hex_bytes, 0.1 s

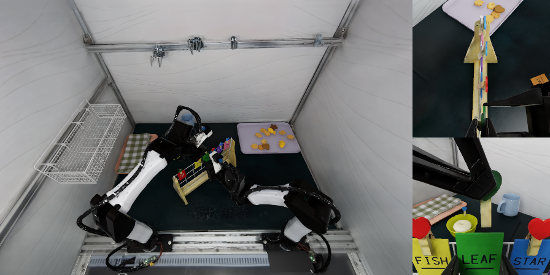R -10 694 435, -62 6 78, 79 0 62, 36. L -25 619 446, 56 70 44, 63 -1 -78, 7. Camera 895, -2 77 64, 100 2 0

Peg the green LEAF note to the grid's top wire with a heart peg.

800800800800800800BD97FA800805800800800FFF
